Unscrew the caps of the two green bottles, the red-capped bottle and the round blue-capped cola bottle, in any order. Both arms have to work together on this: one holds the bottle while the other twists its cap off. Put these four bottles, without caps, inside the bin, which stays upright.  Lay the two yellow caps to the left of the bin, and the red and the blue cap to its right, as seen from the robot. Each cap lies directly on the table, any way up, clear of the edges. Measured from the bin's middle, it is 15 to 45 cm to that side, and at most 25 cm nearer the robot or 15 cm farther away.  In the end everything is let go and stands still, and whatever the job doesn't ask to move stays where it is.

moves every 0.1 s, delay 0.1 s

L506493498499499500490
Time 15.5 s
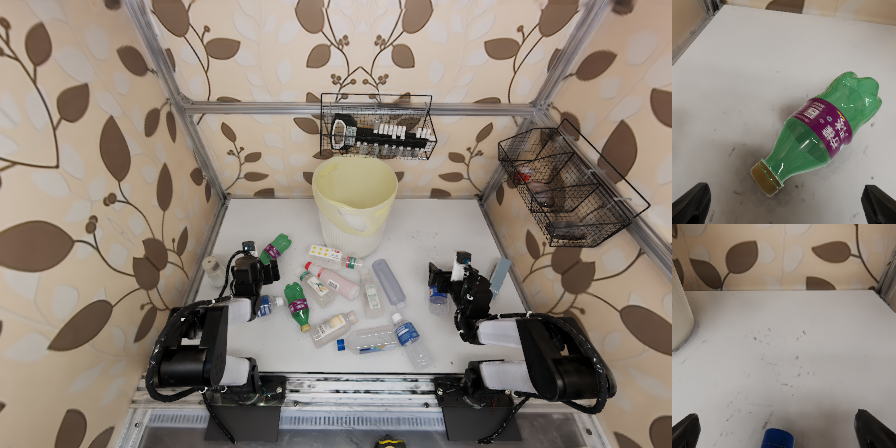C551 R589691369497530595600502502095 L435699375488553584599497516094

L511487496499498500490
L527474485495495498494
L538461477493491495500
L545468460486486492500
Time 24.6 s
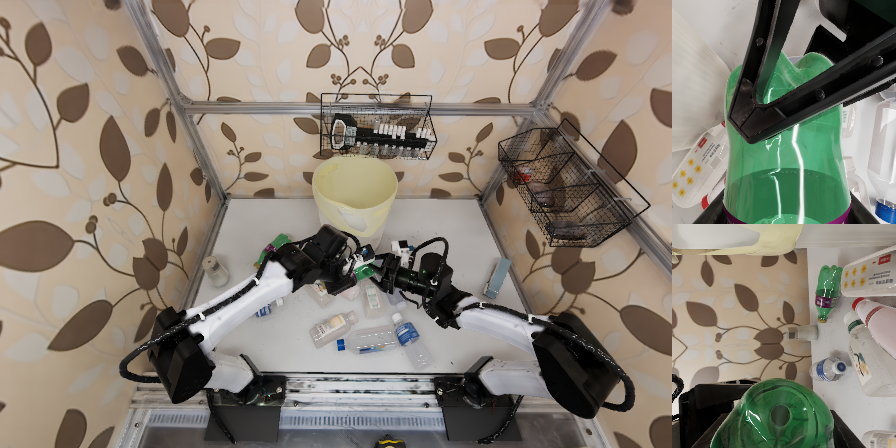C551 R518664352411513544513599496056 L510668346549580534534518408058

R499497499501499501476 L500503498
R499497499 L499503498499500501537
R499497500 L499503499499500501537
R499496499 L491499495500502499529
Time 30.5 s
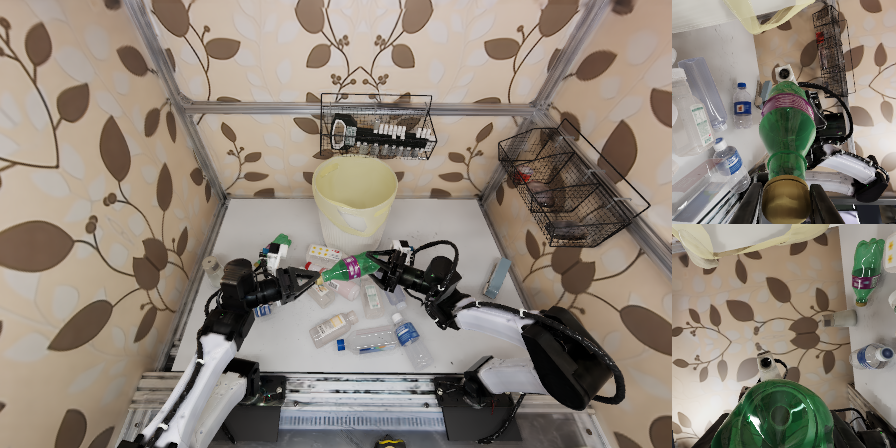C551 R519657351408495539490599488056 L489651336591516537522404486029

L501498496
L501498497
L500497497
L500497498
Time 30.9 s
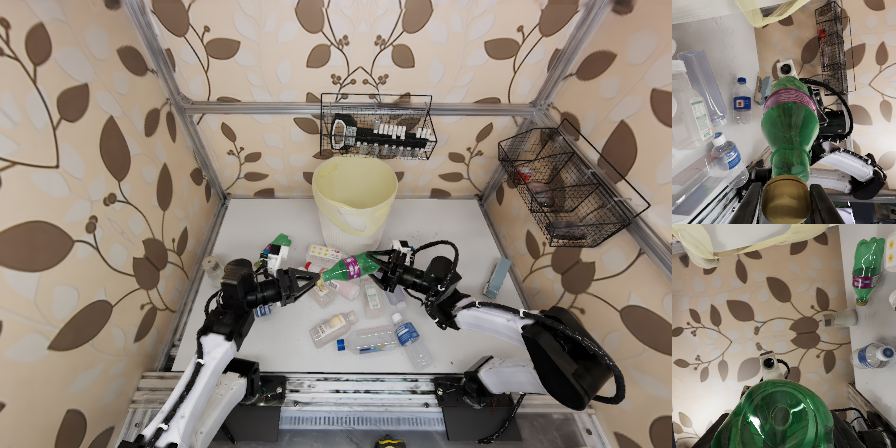C551 R519657351408495539490599488056 L489652335592516536522403487029

L500497498
L500497499
L500497500
L500497500
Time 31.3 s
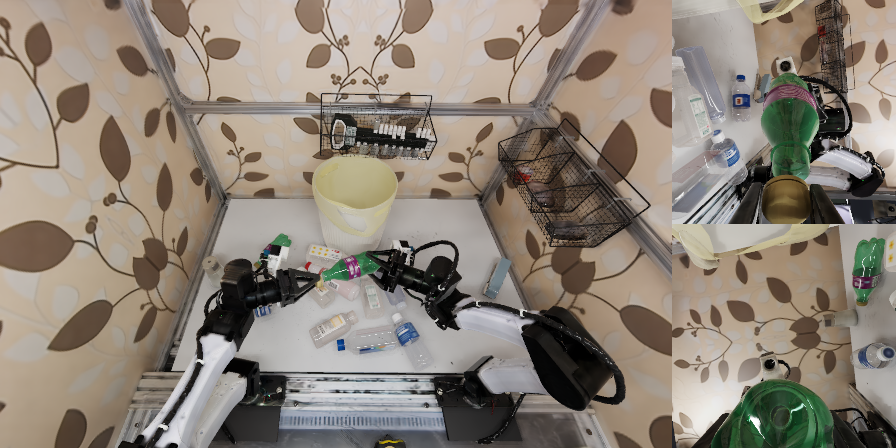C551 R519657351408495539490599488056 L489651334592516535522403487029

L500497501
L500497501
L500497501
L500498500
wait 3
L496500500
L491501499500499501490
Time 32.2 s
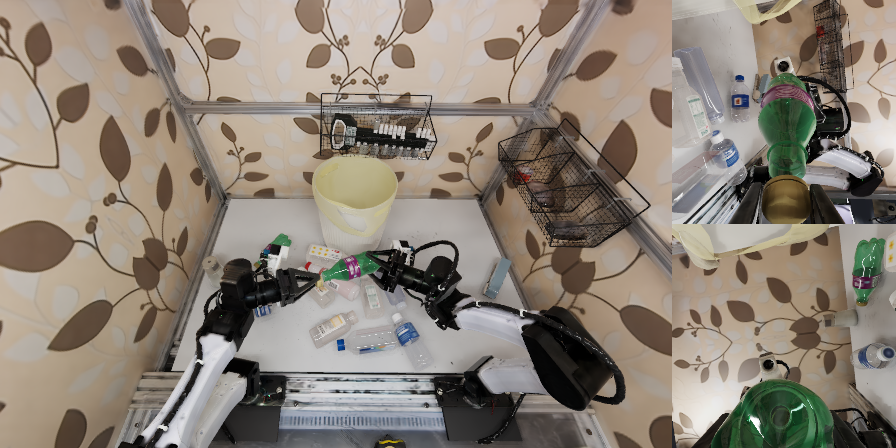C551 R519657351408495539490599488056 L489651334592516535521403487029

R498490510504503499490 L482515514496493510490
R497479521508506497490 L477530527492489519490
R498456536518512495490 L470549540489488534490
R501441547526518493490 L464570548485487546490
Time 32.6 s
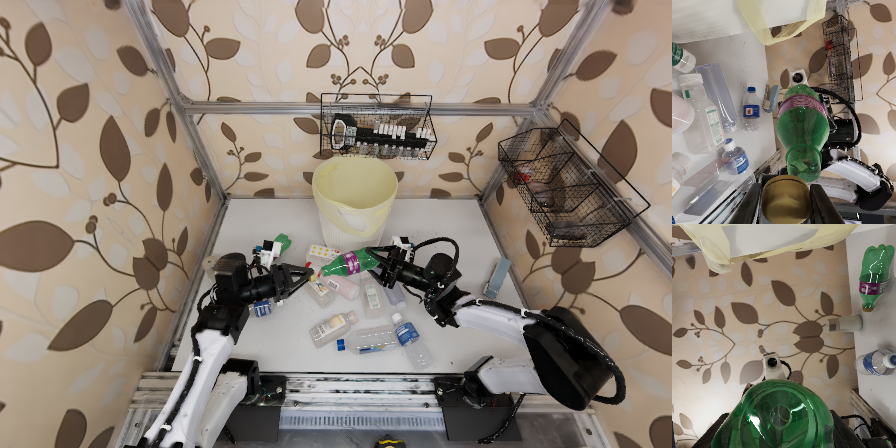C551 R518650355410492542489599496056 L483653342586528543534406492029

R508436553531524489490 L456582545484495557490
R514438556532528485490 L449586538483503564490
R517448564530532477490 L444581530483516566490
R518458572527536470490 L442578524481526566490
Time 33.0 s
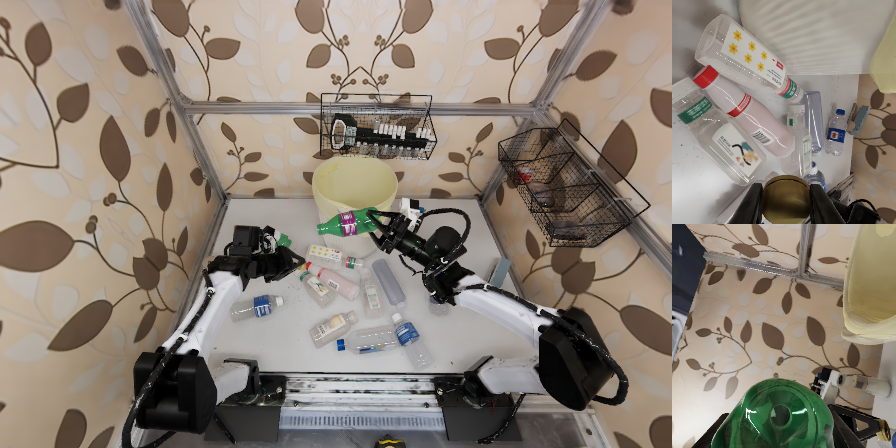C551 R520621369420477556497594535056 L471675361556574537578438508029

R510485585519535456490 L442575516478536562490
R503510593511534445490 L443570509475541558490
R492541593502525436490 L453565497478535544490
R486566588496517430490 L464561489482527532490
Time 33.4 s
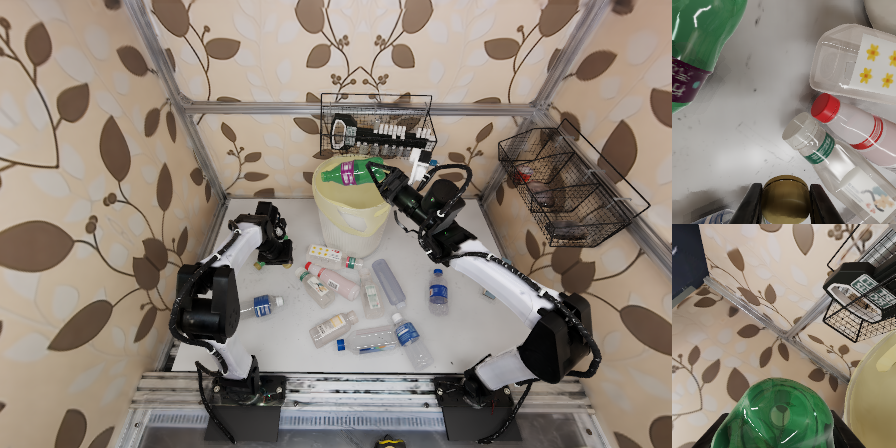C551 R520605394436486575543575551056 L458697373515598510598486485029

R480585576494507427490 L476553481487517520490
R478594566495500427490 L485547483491511512490
R482606551495494428490 L491539484493507507490
R488614540496490430490 L495531487494504505490
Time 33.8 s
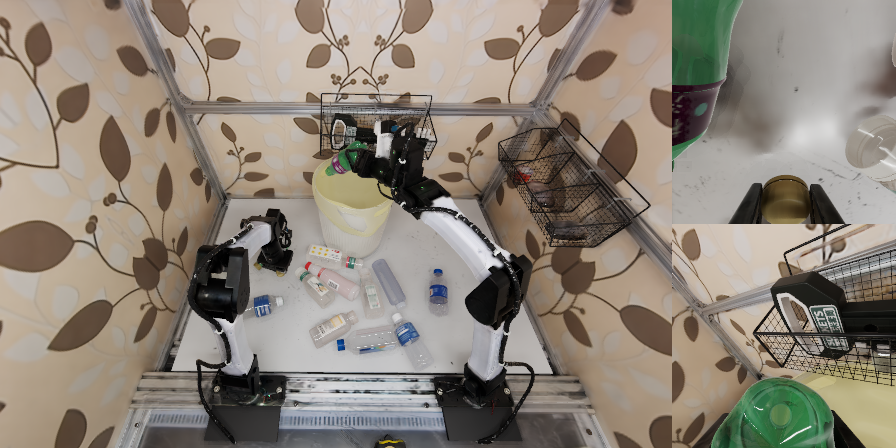C551 R511620418444522580581533548055 L453709370503600502596497473029

R496615521493487436490 L496522488495503504520
R500610507491485442490 L496517487495502504520
R505592495489486453490 L496515484494502504515
R508573490490487463490 L496515483493501504500
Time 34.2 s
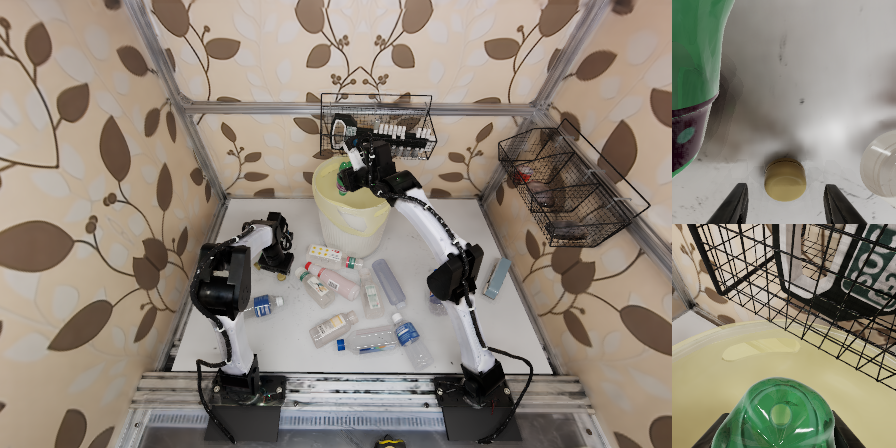C551 R508647425456552573581489557055 L453711372503600504596498472047

R509552489491490475490 L497509483492501504500
R508537491492494483490 L497503482492501504500
R505527495494496490524 L497482484493501503500
R504524498495498493524 L496463487495501502500
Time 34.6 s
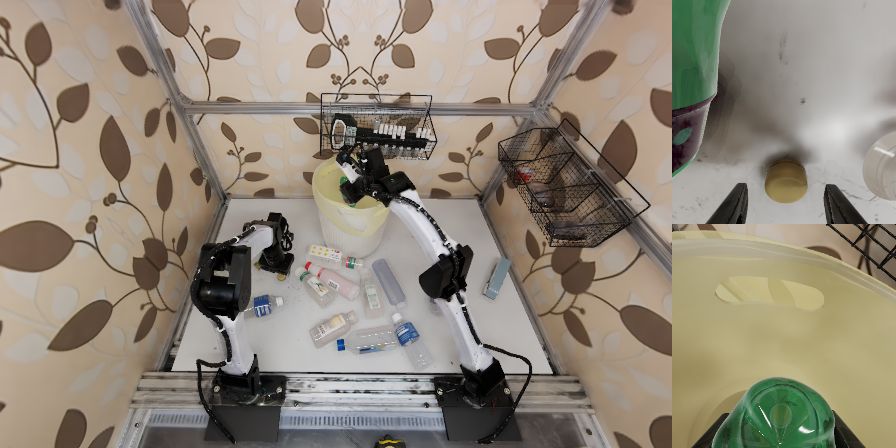C551 R510653423460561569574476563058 L453711371502600502596499471047

R503527497494499494520 L487444499506507497500
R503527497493499495500 L478432508517512492500
R503523497494499496500 L461444517528522485537
R502517498495500497500 L451461527536530480537
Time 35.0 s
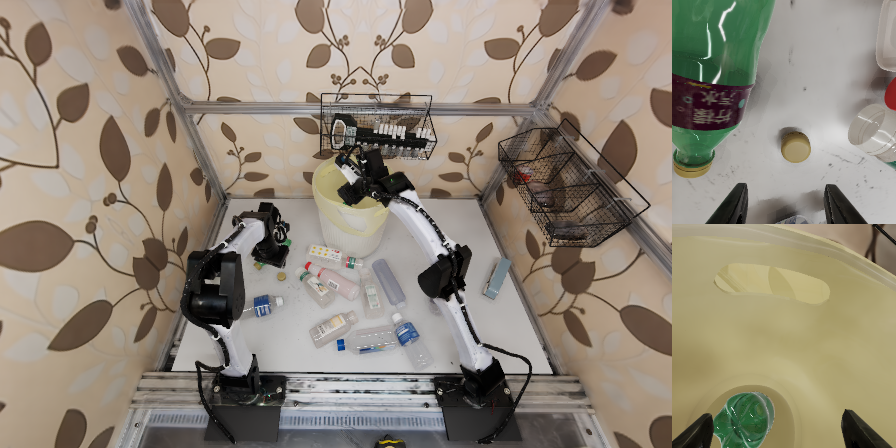C551 R510656423462563567572475564078 L446694374508598516593498465064

R501516499496500498500 L464492529532530483519
R501513499497500499500 L485514528527529488500
R501508500 L510518524519523492500
L518517520512517494500
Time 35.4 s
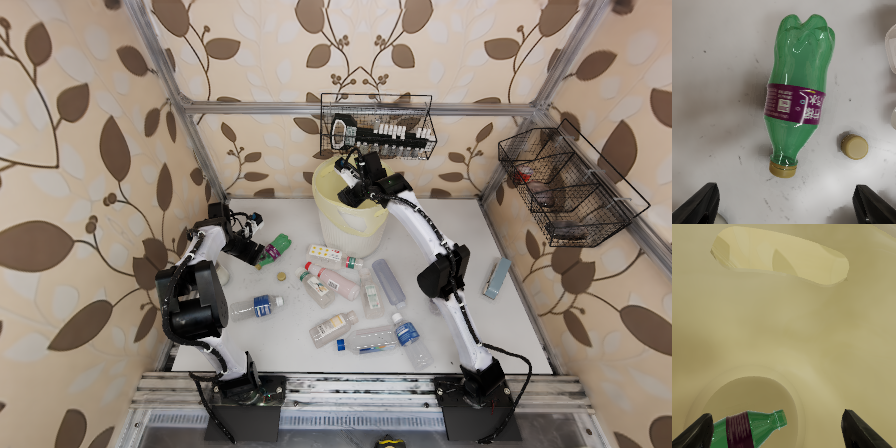C551 R511664422464569563571477566078 L434694382527589537584497446083

R500484502503500502500 L513510513507509496500
R500483503504500503500 L510505507505506497500
R500486502503500502500 L508504502503504498500
R501502500 L507505499501503498500
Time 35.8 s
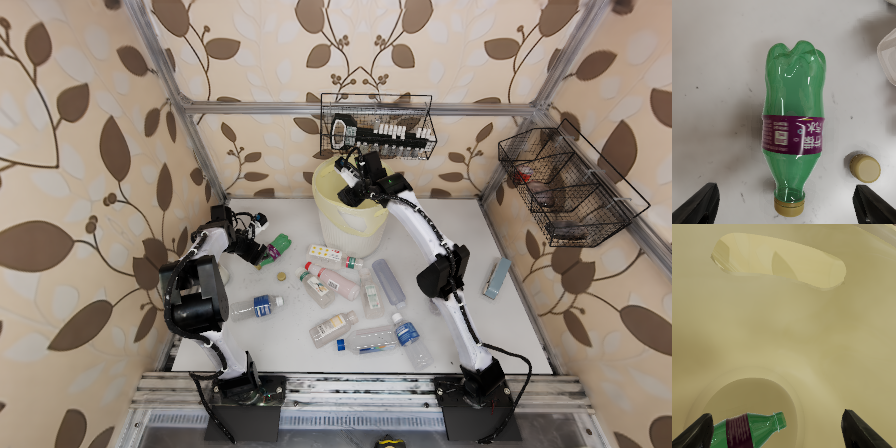C551 R510660423463566565572476565078 L435695385531586541580500440083

R501502499 L507505498500502498500
R501502499 L507505498499502497500
R501502499 L506504498499502498500
R500502499 L504503498
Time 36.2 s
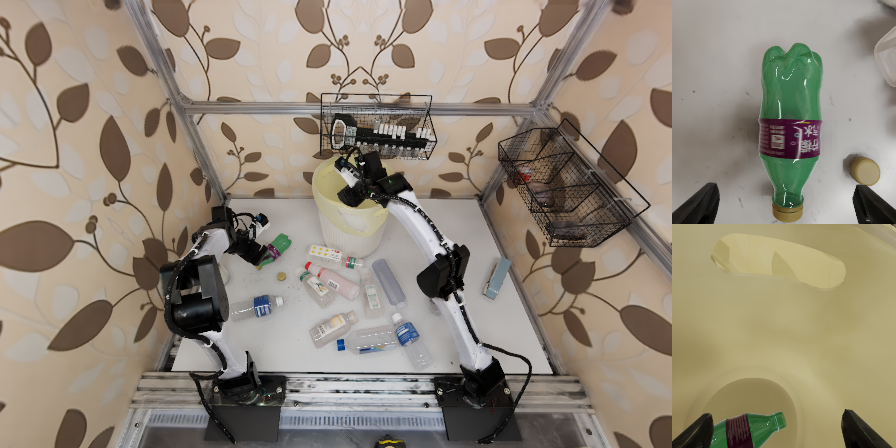C551 R511659422463566565572476565078 L436695385532585541579500439083

R500503500 L502503498
R500503500 L501503499
R499503501
R499507500
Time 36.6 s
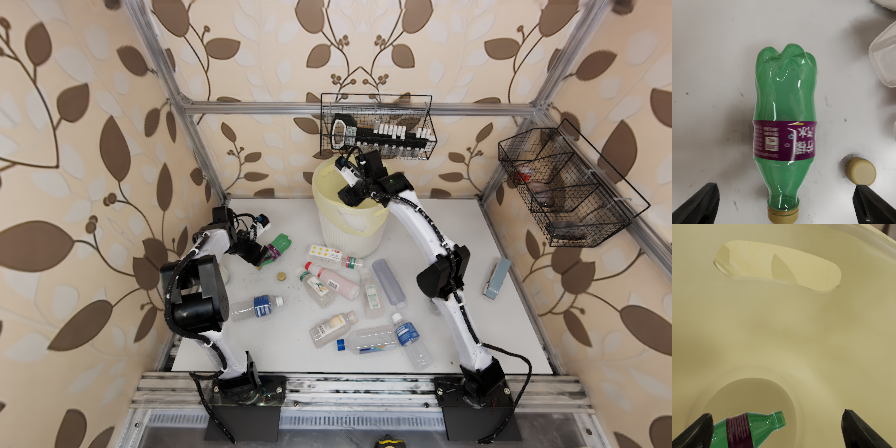C551 R511658422463566565572476565078 L437696385533585541579498439083

R499506500
R499506500
R499503501
R499503501
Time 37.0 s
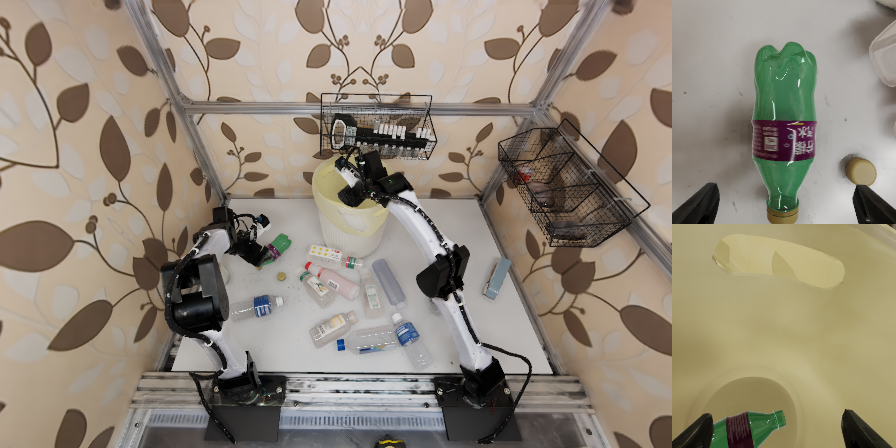C551 R511659422463566565572476565078 L437696385533585540579498439083

R500503501
hold
R500497500
R500497499
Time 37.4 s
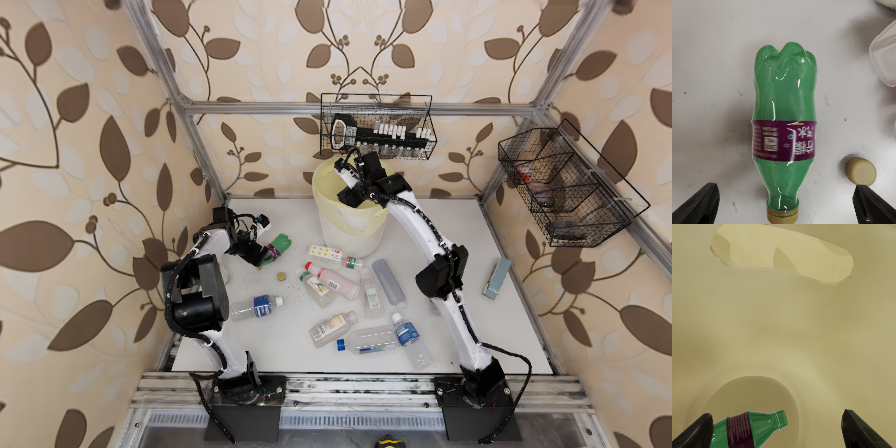C551 R510661422463567564572476566078 L437696385533585540579498439083

R500496499
R500497500
R500493500
R500493500
R500493500
R500494500 L500501501
R500494500 L501502503
R500495500 L503506507501501499500
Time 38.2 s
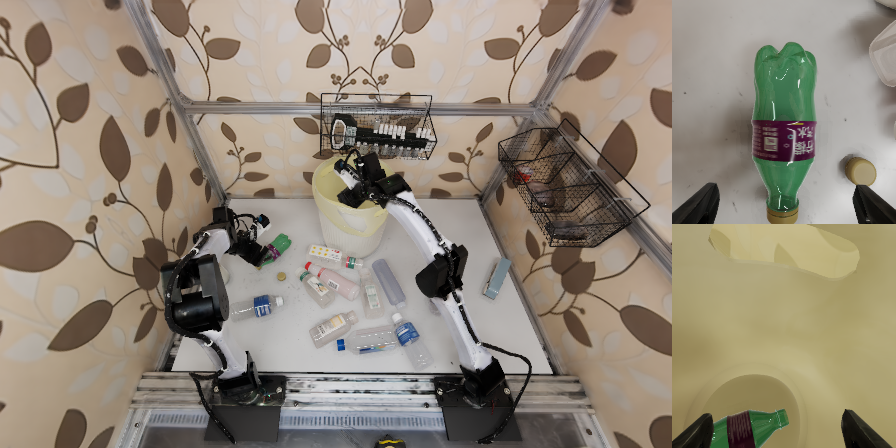C551 R510662422463568564571476566078 L437696385533585540579498439083

R501496499 L505509511
R501495499 L505511514
R501491499 L506511516
R500488500 L508517520503500500500
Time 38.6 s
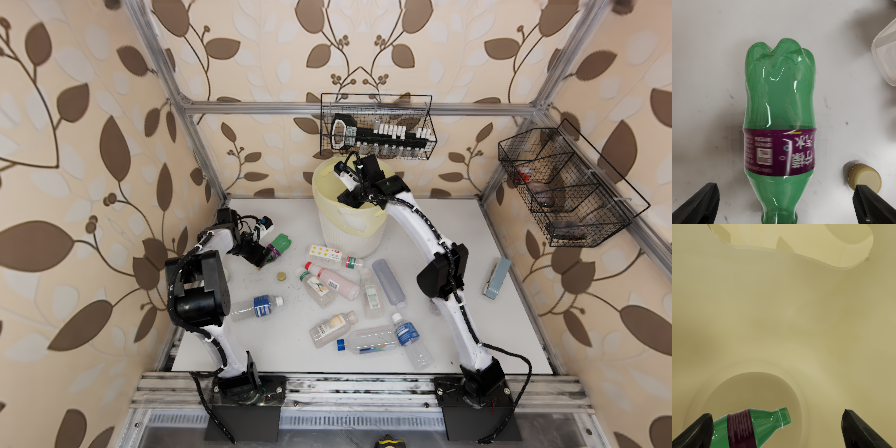C551 R510664422464569563571477566078 L439701386534586538577497437083

R500489500 L510524523504499500500
R501491499 L510526523503498500500
R501492499 L508524520503497500500
R501493499 L502515515503497500500
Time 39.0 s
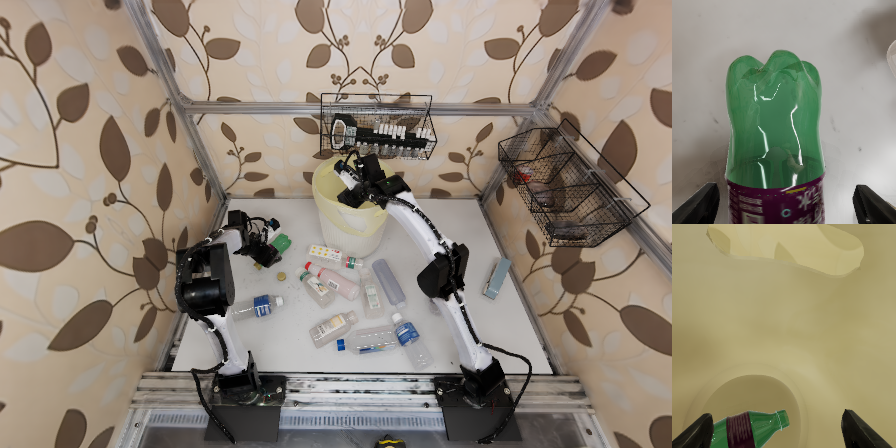C551 R510662422463567564571476566078 L444710391536585538576496435083

R500496500 L498508511503497501500
L496503507502497501500
R500503500 L496502504501497501500
R499503500 L497502503501497501486
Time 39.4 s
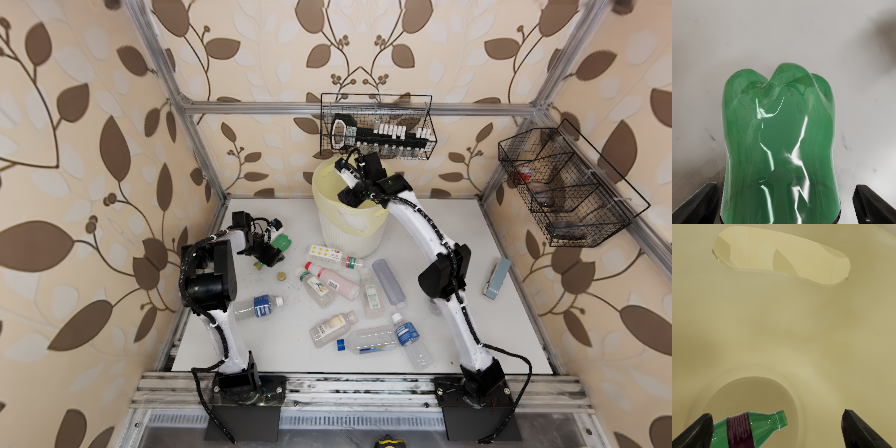C551 R511660422463567565572476566078 L444711393536584540576498435083

R500503500 L497503502500497501486
R500503500 L497503502500497501493
R500502501 L497503501
R500503500 L498503500
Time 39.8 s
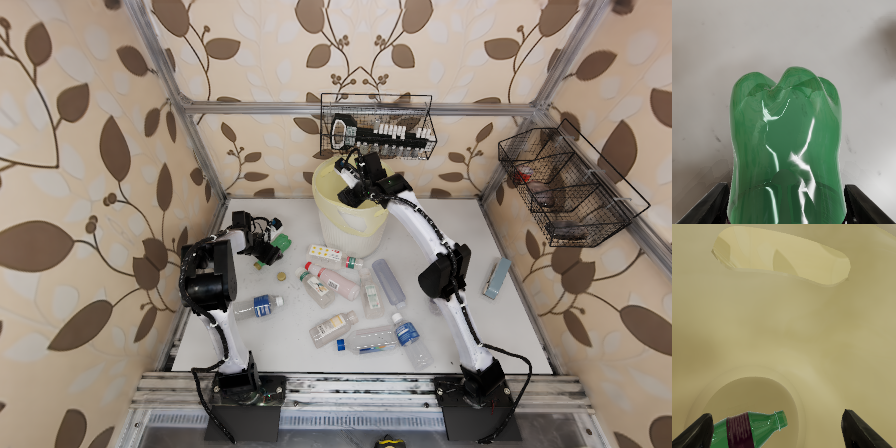C551 R511660422463566565572476566078 L444711394535584541577499437070

R500502500 L499503499
R500503500 L500502498
R500503500 L500501498
R500500500 L500501498499500500460
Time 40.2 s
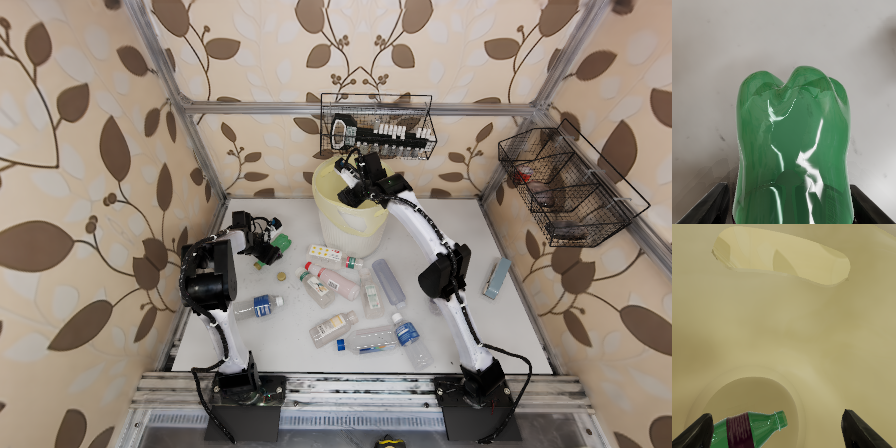C551 R511660422463566565572476566078 L443711394534585541578499438070

R500498500500501500500 L500500498500500500460
R500483499502502504500 L501500498500500500473
R502474498503503506500 L501499499500500500473
R503461497505505509500 L500496498500500500473
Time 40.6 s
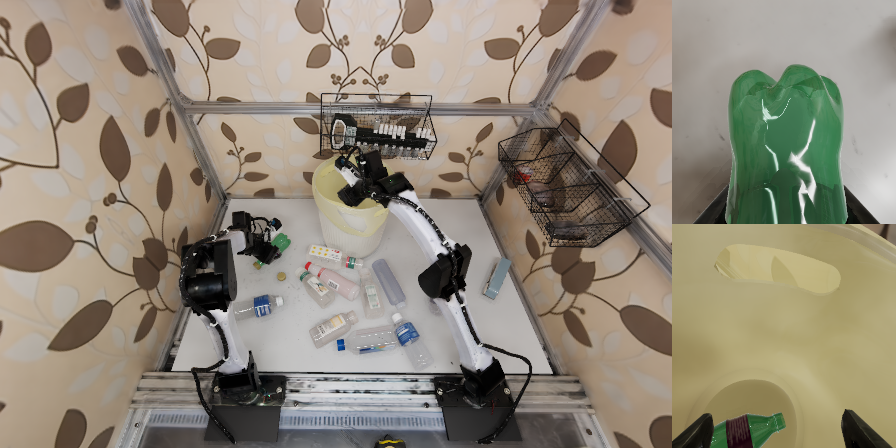C551 R511658422462565566572476565078 L443711394534585541578499438057

R504446495507506513500 L500492498
R509428488508508519500 L500476497
R514418484508511524500 L499460497
R521423467503512529500 L505441494500502500490
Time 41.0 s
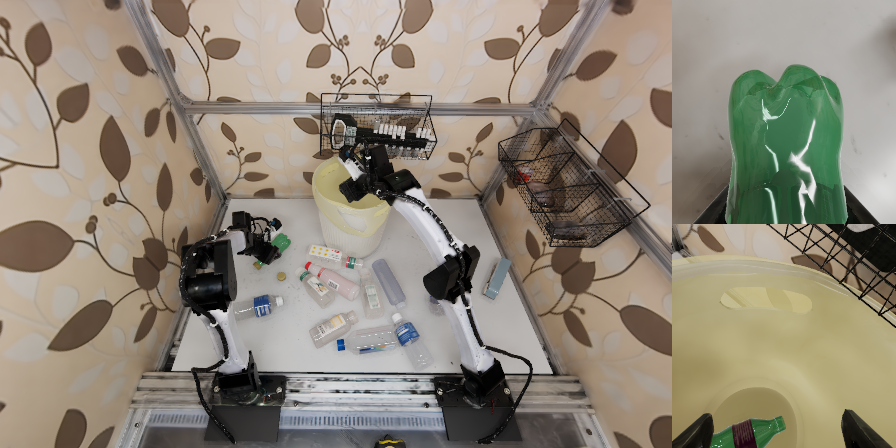C551 R513644419459558571578482560078 L444711393534586539578497438057

R525429455499512532500 L510423496502503501490
R532448441495510534500 L531425484503507502490
R533456437495509535500 L550437469501511502490
R531475433493508539500 L563455453498514502490
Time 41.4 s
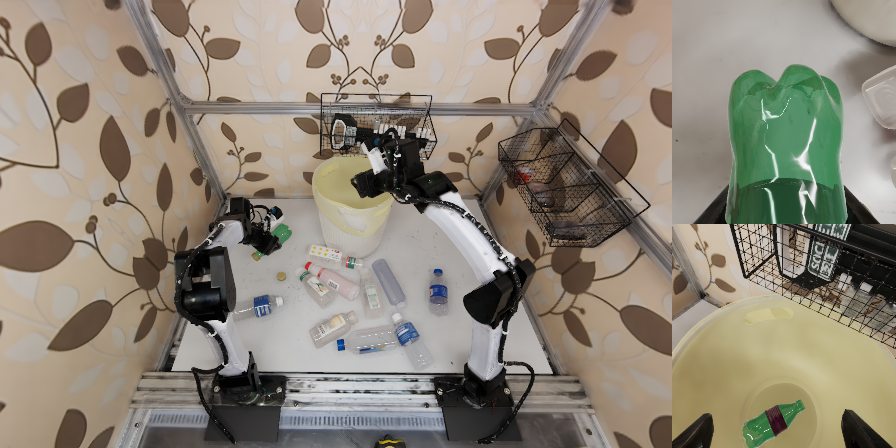C551 R524627399453549574586507551078 L451691391535585540574501433057

R527485434492508543500 L566466448496515503490
R518507437486507547500 L562472445497515503490
R512521442482506551500 L559471447499515503490
R505537450476504552516 L558469448502516501490
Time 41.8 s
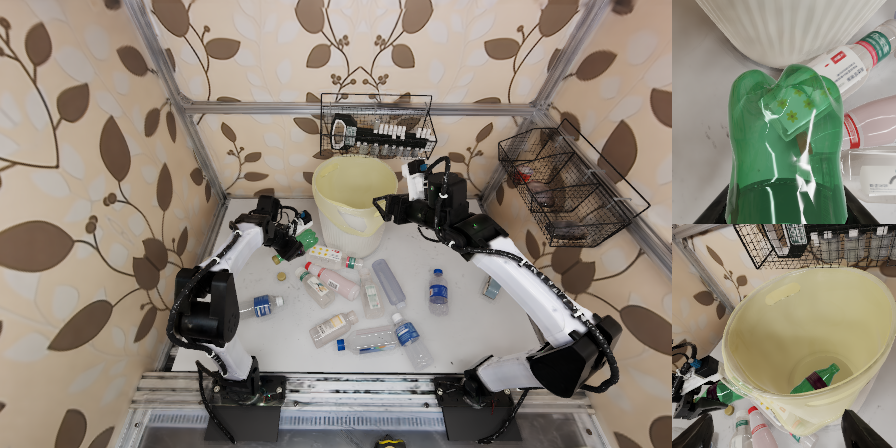C551 R535631374442537573579546540078 L475683375540586530558501419057

R502546455472502552516 L558467450504516500490
R497547456470499551509 L558467451506517498490
R494545453468497551500 L557467452507517497490
R481533454470492547500 L550469456507515496490
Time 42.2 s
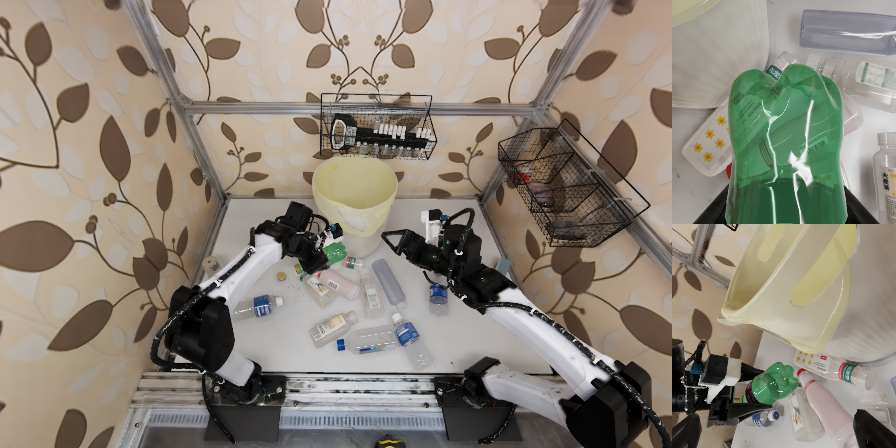C551 R537653357429530564550585515093 L496674359547585524538505408057

R471523457473488543500 L544470461507514496490
R460506481483490531500 L527476476506508497490
R454498499490492521500 L513480488505503497490
R457492516497497513500 L503482499504500497490
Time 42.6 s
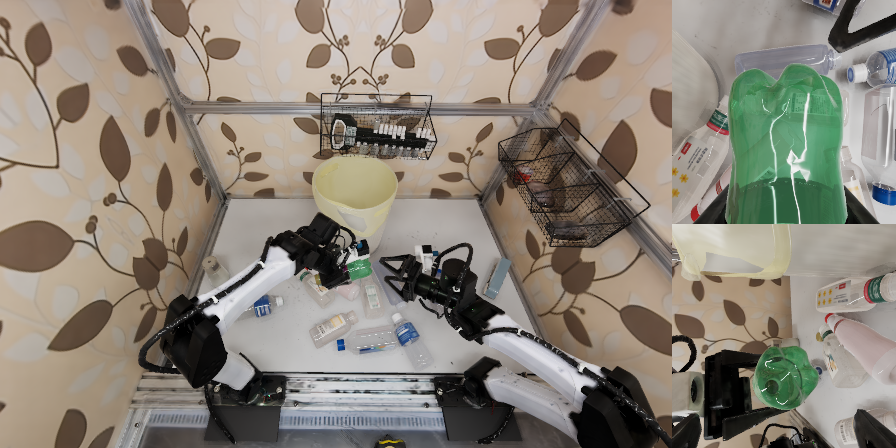C551 R528663347416520551520598494093 L509671347552583519524507403057

R463490522500500508500 L499482503504498497490
R473481521504502507487 L499482503504499497490
R482479518506503506487 L499482503505499497490
R490485512505503505492 L499482503505499497490
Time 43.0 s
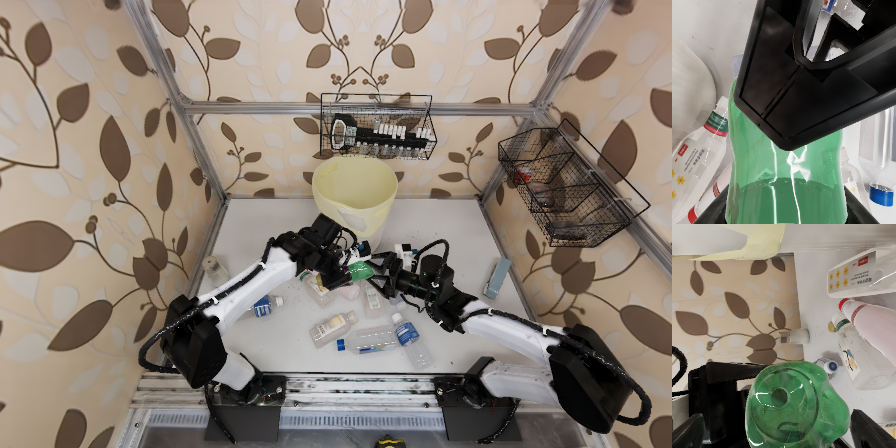C551 R519665351415519548517598491082 L508670347552583520525507404057

R492486509504502504500 L500483502504499497490
R493487508504501503500 L500484502504500497490
R494490508503501502500 L501488502503500498490
R494493507 L501492501
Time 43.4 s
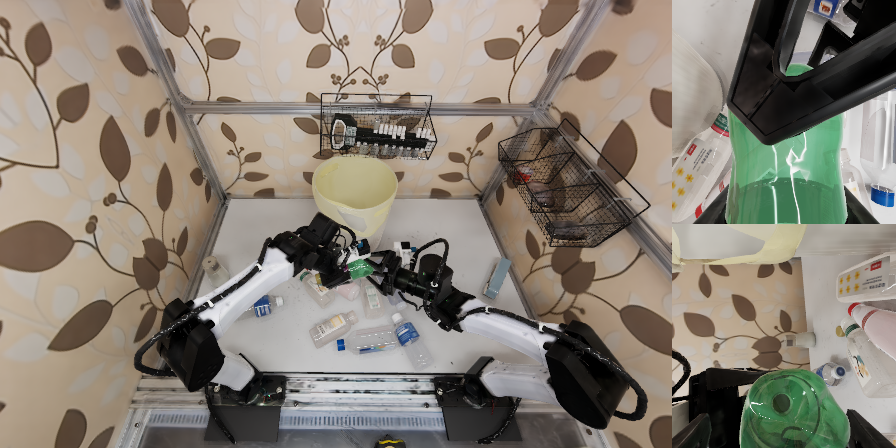C551 R519663352414516549514599494081 L509667348553582522526510404057

R495494506 L500497501
R496495505
R498496503
R499498502
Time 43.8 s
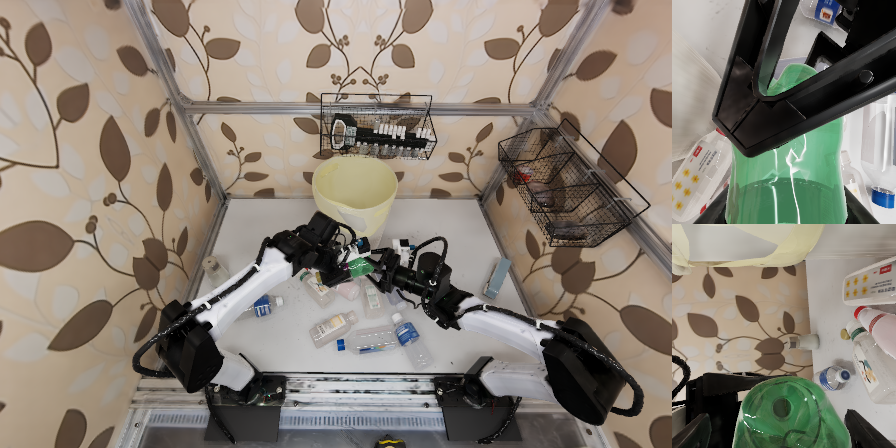C551 R517661353415514550513599495081 L509666348554581523526510404057

hold
hold
hold
R500500500500500500460
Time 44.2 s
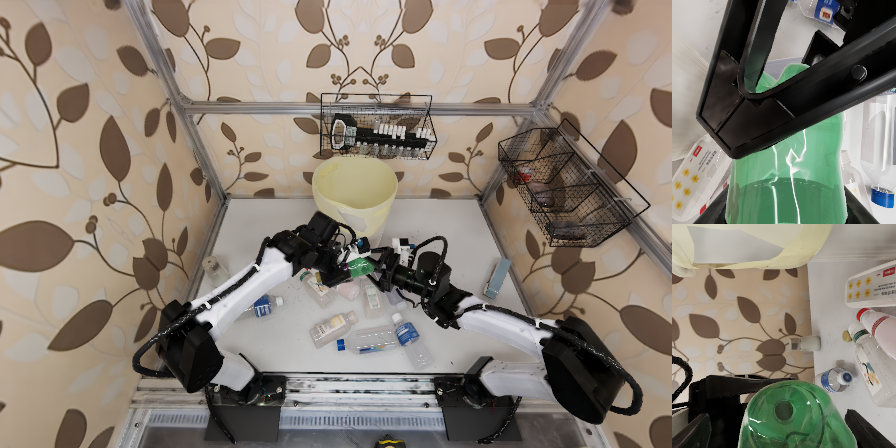C551 R517661353415514550513599495081 L509666348554581523526510404057

R499499500500500500460
R499496500501500501467 L500502499
R499494499502499502475 L500504499
R498494499502499502475 L500504499
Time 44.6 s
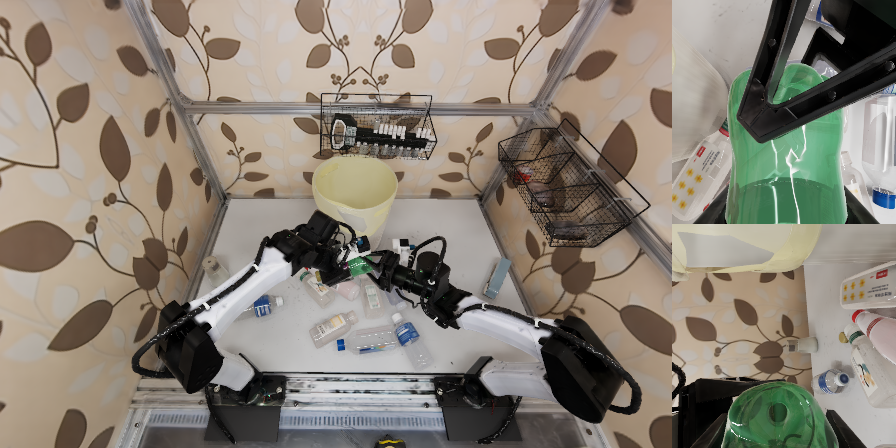C551 R518662354416515551514599494056 L509665348554581524526511404057

R498494499502499502475 L500504499
R498494499 L500504499499500500538
R498494499 L500504499499500500538
R499494499 L491501496500501499529
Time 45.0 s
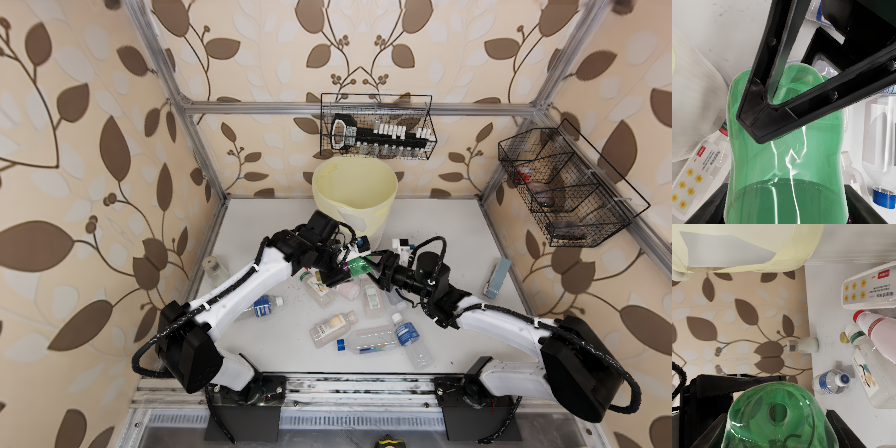C551 R517661354415514551513599495056 L509665348554581524526511404092

R500496499500499502490 L482499493501502497500
R502493498497497507490 L472487487512509488500
R504488497495495512490 L469472481522516478500
R506485495493493517490 L473457477537524473500
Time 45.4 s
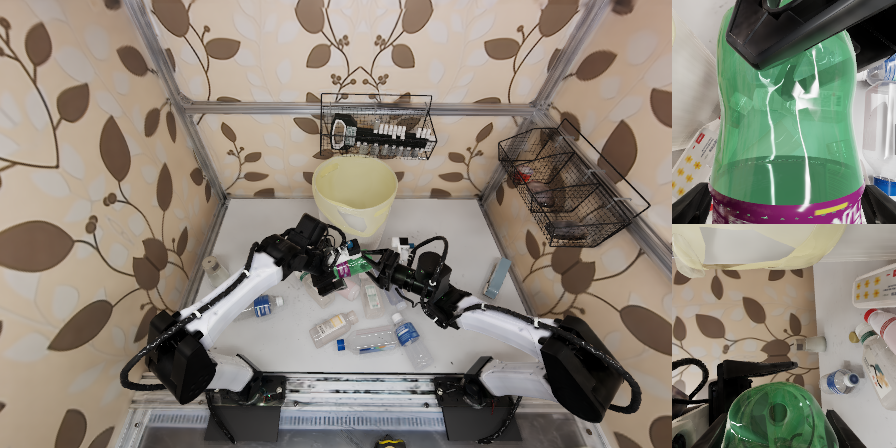C551 R517658353413508549507600496056 L499666345559576526525513404093

R507486494491492518490 L481445477548529470500
R506494492491492515490 L495449483559532474500
R505500492491492512490 L503456487565532478500
R504505493493495507490 L510467492556527484463
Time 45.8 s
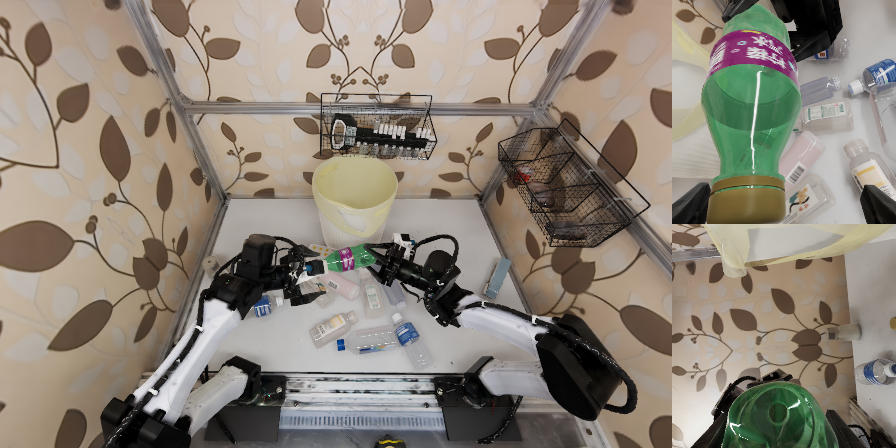C551 R518651353410494544489599491056 L491656339582542538514551415093

R504509495494497503490 L511472496546520489463
R503512496495498500490 L509473499533513492479
R504513499496500499490 L507479496522510495500
R504515499496500498490 L505483495514507496500
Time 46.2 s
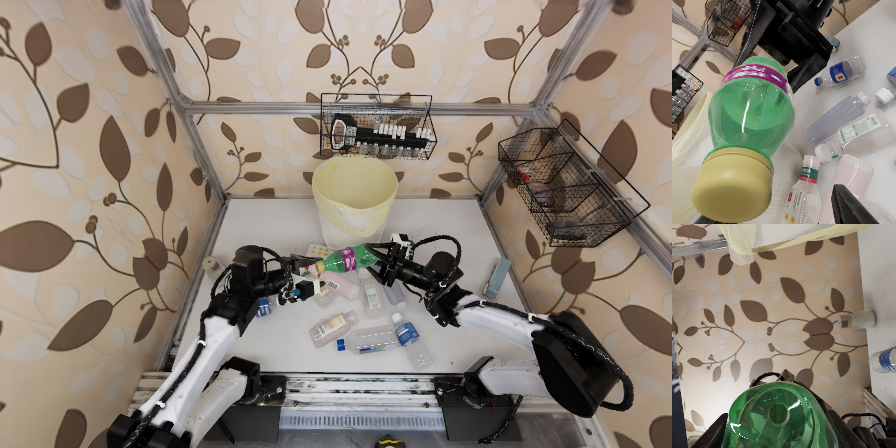C551 R517648351409490540485598490056 L492652340589523538509575434056

R504518500495501497490 L504487495509506497500
R504519501495501496490 L504490495507505497500
R503514501496501497490 L503493496505504498500
R501508501497501498490 L502497498503502499500
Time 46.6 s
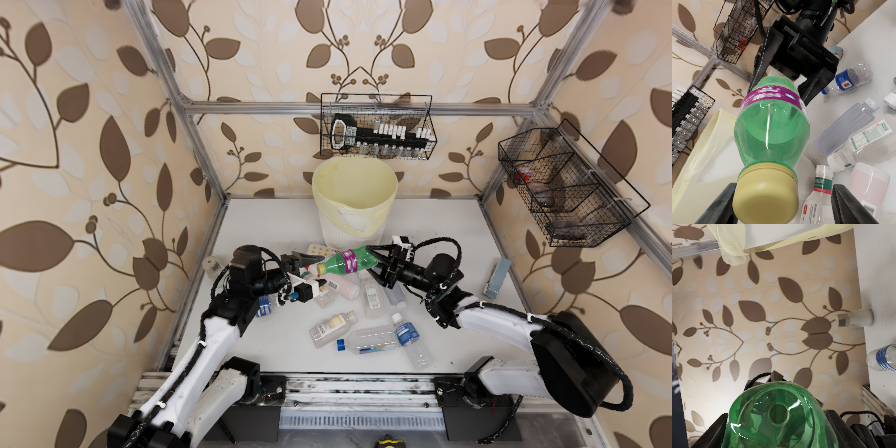C551 R518652351409492541486598487056 L493649339592518535508579439056

R500505500
R500503500
hold
hold
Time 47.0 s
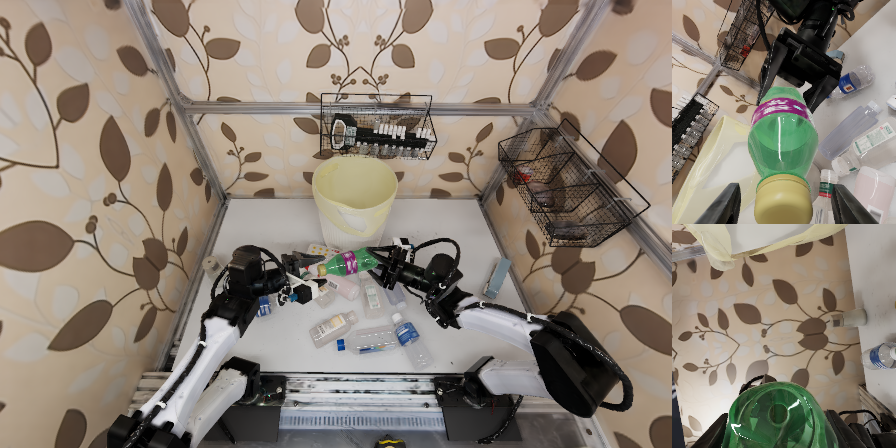C551 R518653351409494541487598485056 L493649339592517535508580440056

hold
hold
hold
hold
